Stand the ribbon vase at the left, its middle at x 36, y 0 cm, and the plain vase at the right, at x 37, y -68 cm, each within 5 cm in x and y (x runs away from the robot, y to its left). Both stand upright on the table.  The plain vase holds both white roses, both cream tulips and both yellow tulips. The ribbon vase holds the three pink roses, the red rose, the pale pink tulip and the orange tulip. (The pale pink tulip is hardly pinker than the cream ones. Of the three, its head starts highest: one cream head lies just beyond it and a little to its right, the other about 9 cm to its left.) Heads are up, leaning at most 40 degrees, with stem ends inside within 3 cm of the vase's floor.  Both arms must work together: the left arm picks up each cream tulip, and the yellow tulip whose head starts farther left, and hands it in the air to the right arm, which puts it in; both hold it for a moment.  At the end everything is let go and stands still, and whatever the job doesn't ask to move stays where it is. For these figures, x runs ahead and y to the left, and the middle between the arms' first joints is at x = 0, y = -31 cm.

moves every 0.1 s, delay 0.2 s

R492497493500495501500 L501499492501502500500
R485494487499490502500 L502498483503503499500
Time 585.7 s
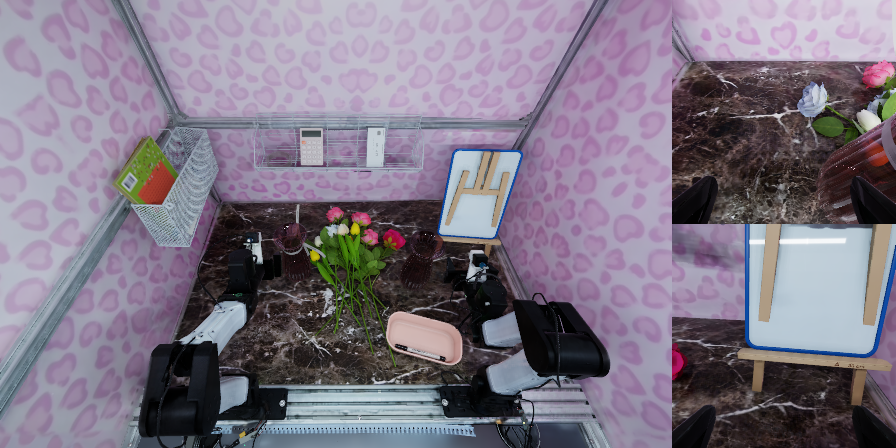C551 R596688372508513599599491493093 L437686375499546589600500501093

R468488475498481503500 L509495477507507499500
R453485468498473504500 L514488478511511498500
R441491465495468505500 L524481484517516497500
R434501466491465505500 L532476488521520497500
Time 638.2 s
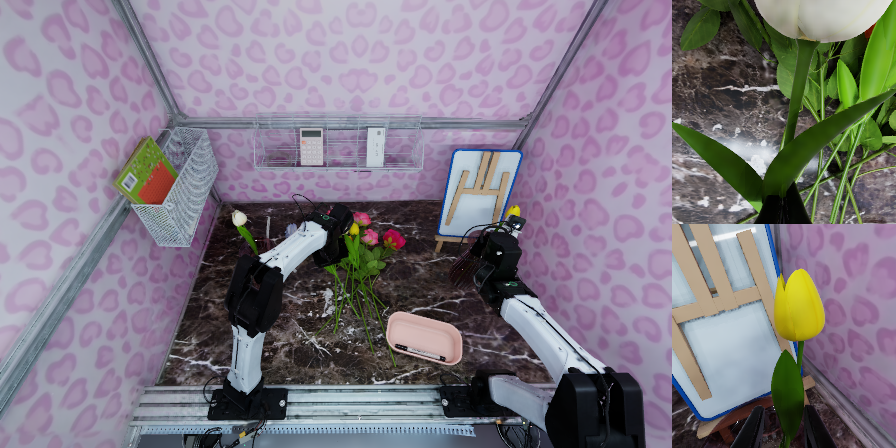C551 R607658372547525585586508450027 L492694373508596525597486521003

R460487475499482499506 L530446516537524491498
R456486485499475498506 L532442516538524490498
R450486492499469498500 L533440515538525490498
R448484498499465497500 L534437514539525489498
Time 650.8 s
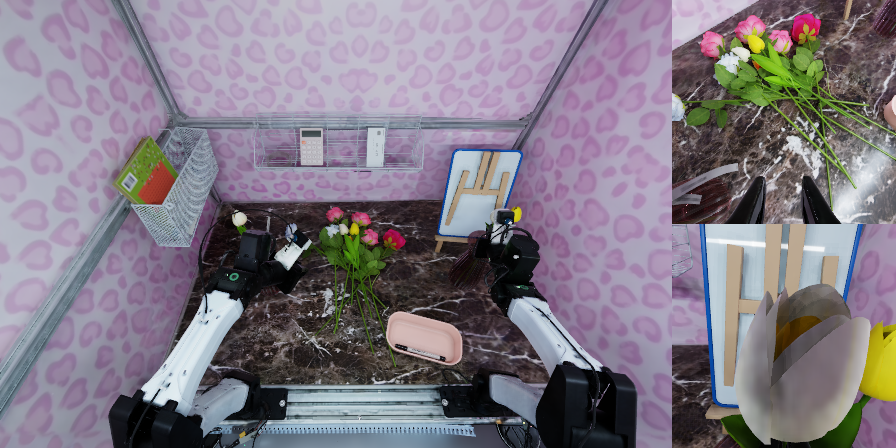C551 R605658380518520596598485485002 L473667351551568553572499431027

R500505500
R500504500
R500503500
hold
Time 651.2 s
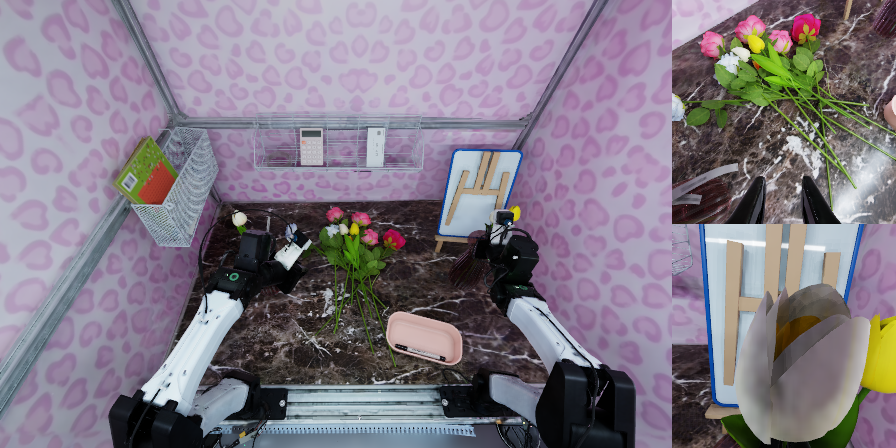C551 R605659380518520596598485485002 L473667351551568553572499431027

hold
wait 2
R500499500500500499525
R500498500500500499525
R500499500500500499519
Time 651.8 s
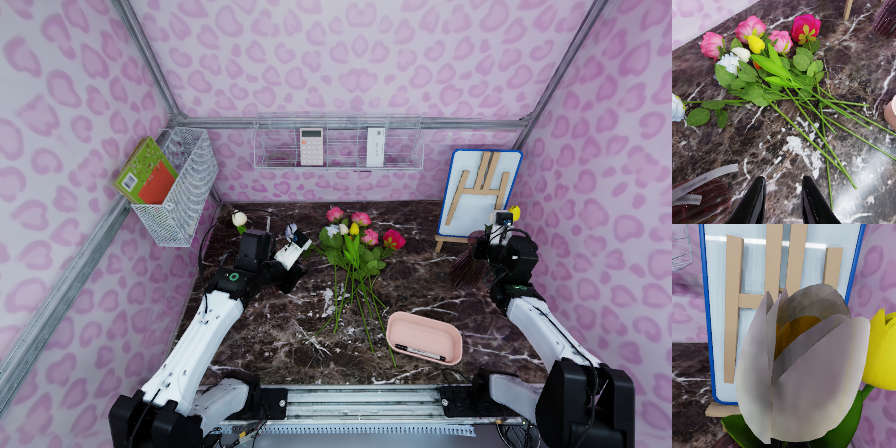C551 R605659380518521596598485485008 L473667351551568553572499431027

hold
R497498488
R495497476
R490497469498500500500
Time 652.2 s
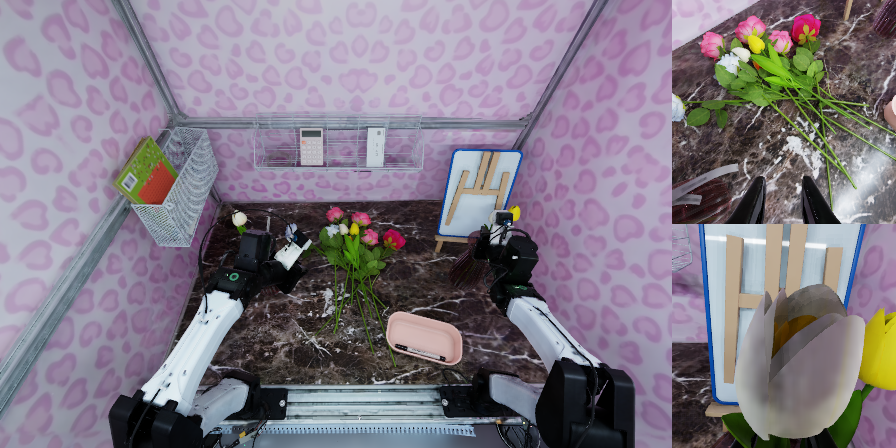C551 R605659380518521596598485485027 L473667351551568553572499431027

R486497469496499501500
R473503483489497505500
R461513494482496508500
R446518509474494512500
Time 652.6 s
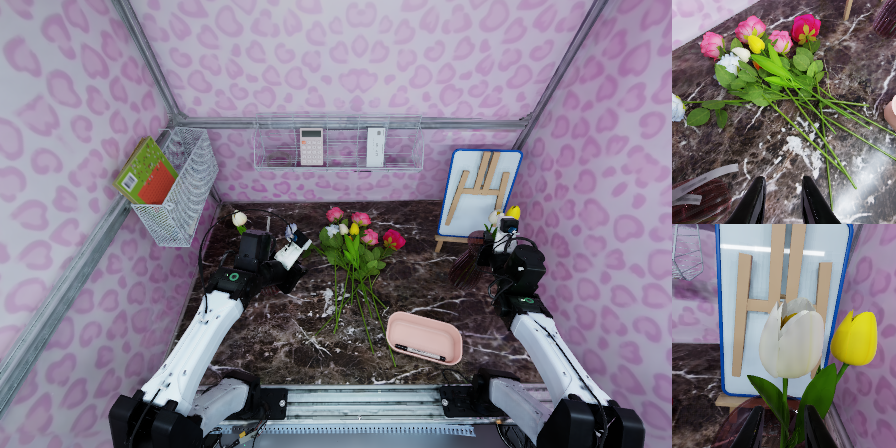C551 R601655371516520597598486487027 L473667351551568553572499431027

R440518516470495514500
R437525521467495516500
R437532520465496516500
R437538519464496517500
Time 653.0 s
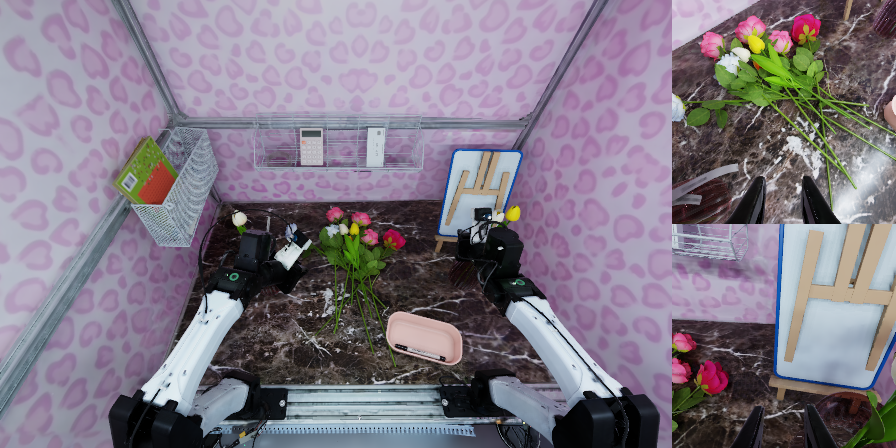C551 R580658378499544590600497503027 L473667351551568553572499431027

R435539518464495517500
R433540517464493518500
R430541516464492519500
R429543515464491519500
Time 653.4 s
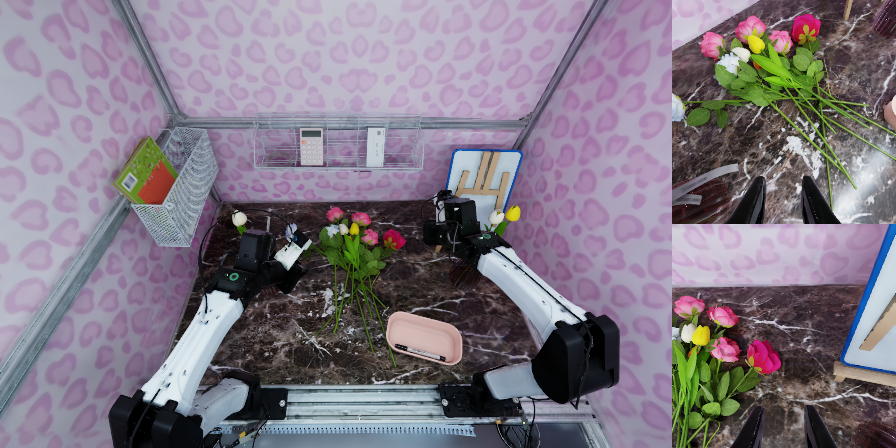C551 R560668389486570570599513507027 L473667351551568553572499431027

R428545514464491520500
R429546511465490519500
R431547509465490519500
R443540501469491516500
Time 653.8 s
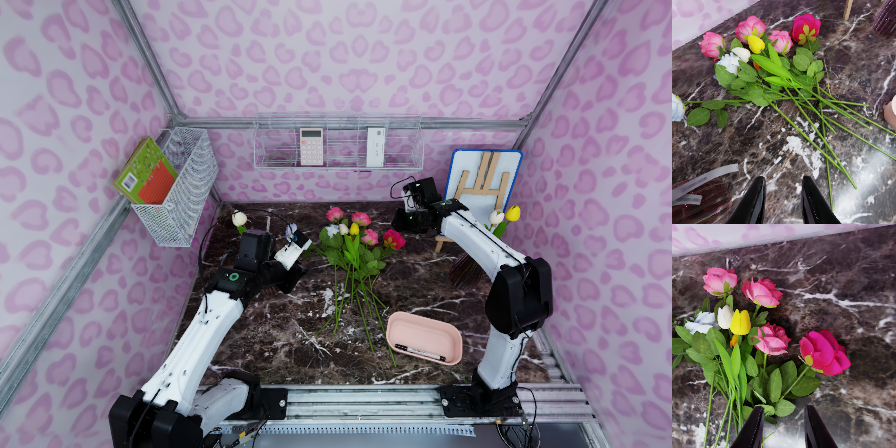C551 R539681400466584543594534508027 L473667351551568553572499431027

R454532495473493513500
R473519485480495508500
R484507482487497505500
R492503481491498502500
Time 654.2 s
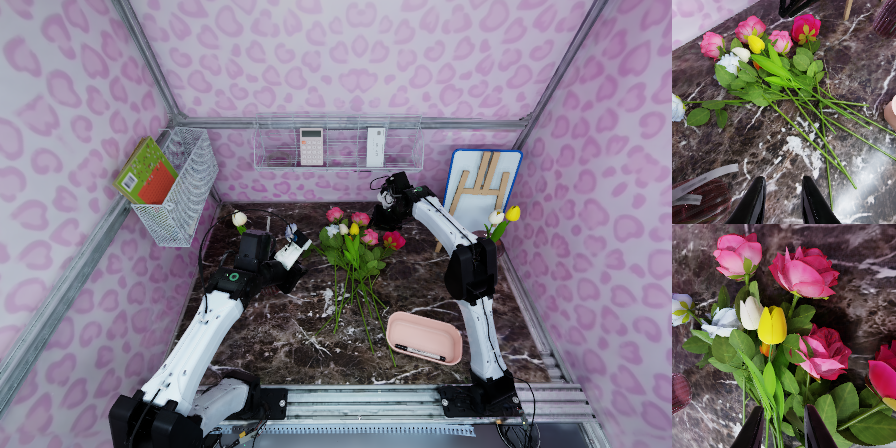C551 R524692406452585522588548505027 L473667351551568553572499431027

R494501485493498501500
R494501487495498500500
R494501488495498500500
R494501492497498500500
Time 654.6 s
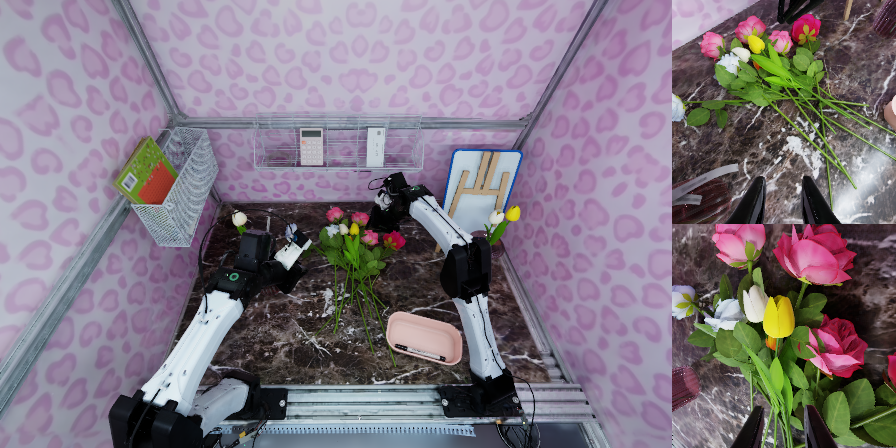C551 R523693404451585517587550503027 L473667351551568553572499431027

R496500495
R499501499
R501503500
R501502501
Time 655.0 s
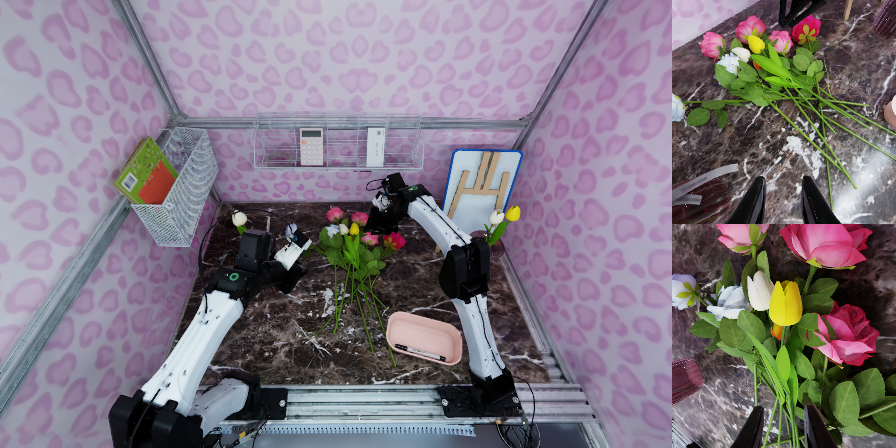C551 R522692401450586514587550503027 L473667351551568553572499431027

R501502502
R501502502
R501502501
R501503500
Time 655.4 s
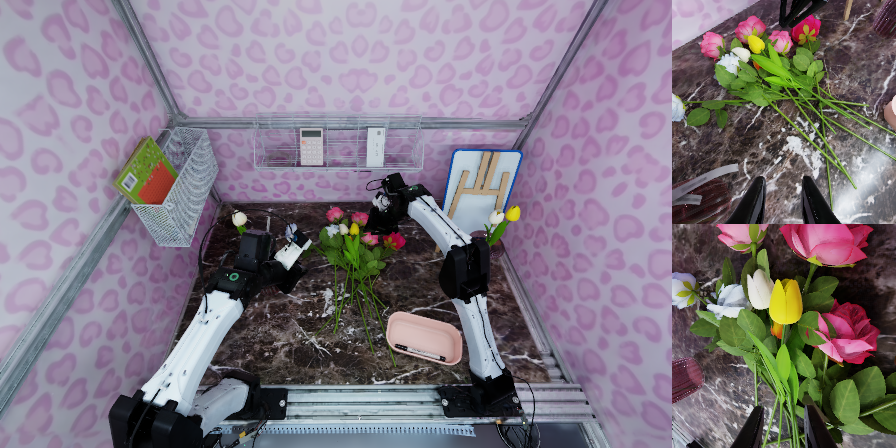C551 R522692401450586514587550503027 L473667351551568553572499431027

R501502500
R501502500
R501502500
R494510502499501500500
R488518504498502500500
R480528506496502500494
R473533508496502500494
R473528508
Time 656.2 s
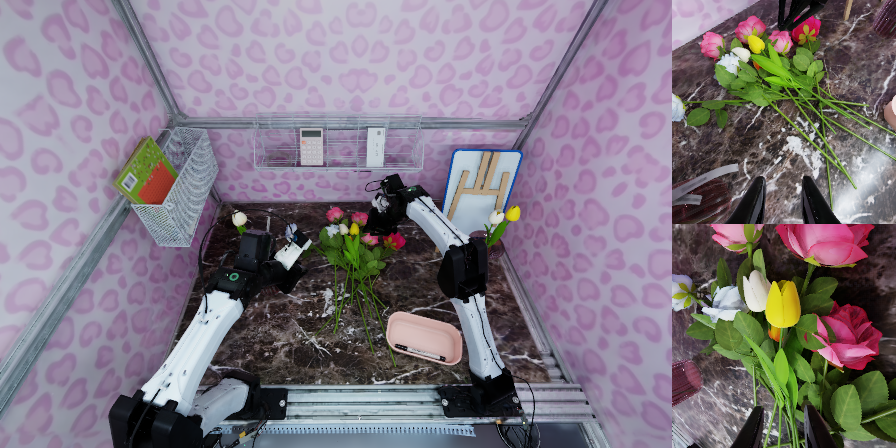C551 R520697402451586512587550500025 L473667351551568553572499431027

R478523506499501499500
R483516506
R486512508
R491511505501502498500
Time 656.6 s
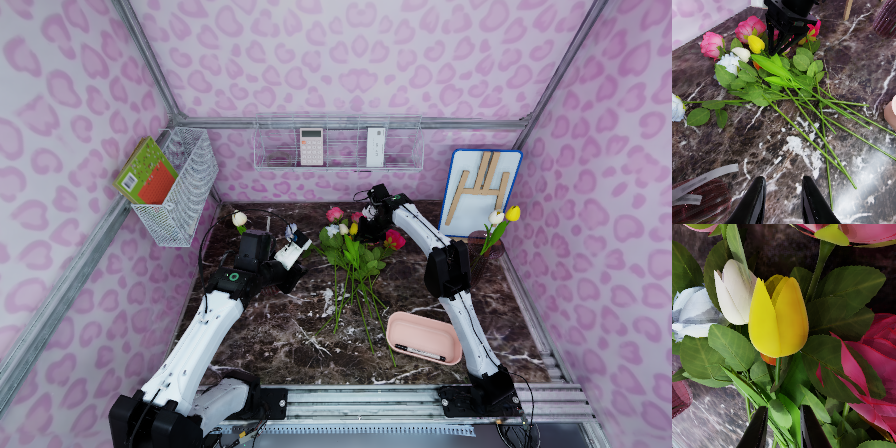C551 R512708403451587508587550498022 L473667351551568553572499431027

R491509505
R494505506
R496501503
R498498504
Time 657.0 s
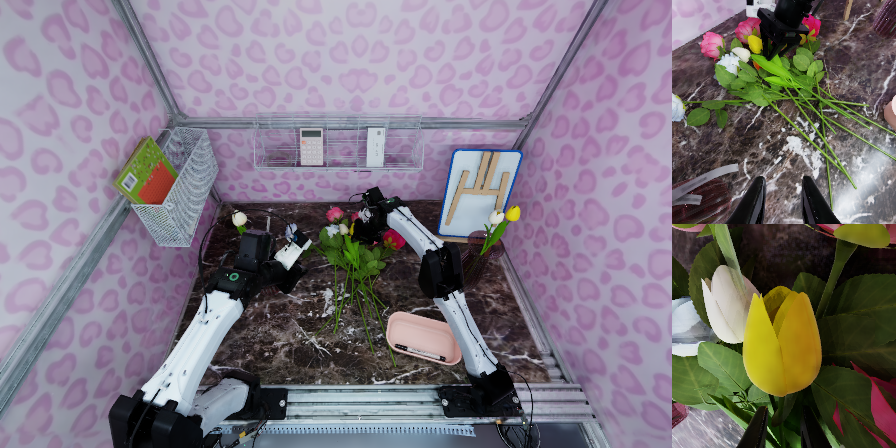C551 R510712403451587507587549497022 L473667351551568553572499431027

R498496504
R498497504
R498497504
R498497504
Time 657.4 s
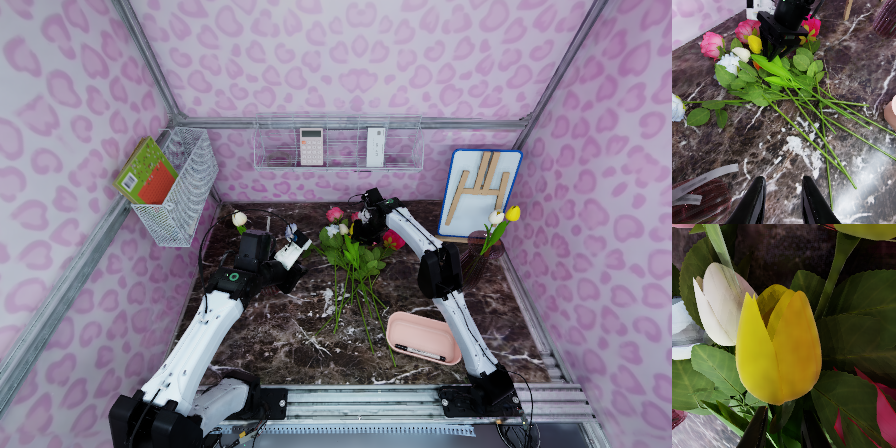C551 R510712404452587508587548496022 L473667351551568553572499431027

R498497503
R499498502
hold
hold
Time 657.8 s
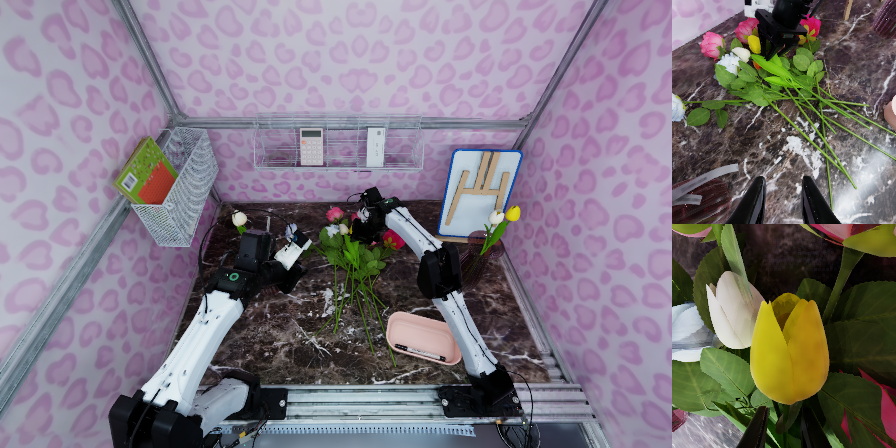C551 R509711405452587510588548498022 L473667351551568553572499431027

hold
R500501500499500500479
R501501500499500500479
R501501499499500500492
